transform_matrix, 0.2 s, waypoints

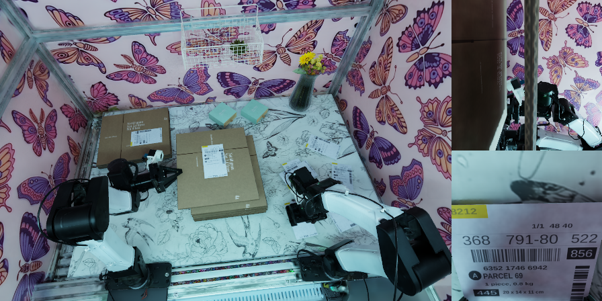R 161 -242 14, 0 0 -100, 16 -99 0, 76. L 299 175 139, 26 -96 -4, 3 -3 100, 6. Camera -82 12 876, 53 0 -85, -4 -100 -3
right matrix: 0.987 0.162 0.001 0.161 0.162 -0.987 0.000 -0.242 0.001 0.000 -1.000 0.014; gripper: 0.076
left matrix: 0.965 0.033 0.261 0.299 0.262 -0.031 -0.965 0.175 -0.024 0.999 -0.039 0.139; gripper: 0.006

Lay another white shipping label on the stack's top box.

right matrix: 0.987 0.162 0.001 0.163 0.162 -0.987 0.000 -0.241 0.001 0.000 -1.000 0.025; gripper: 0.072
left matrix: 0.965 0.034 0.260 0.299 0.261 -0.031 -0.965 0.175 -0.024 0.999 -0.039 0.139; gripper: 0.000
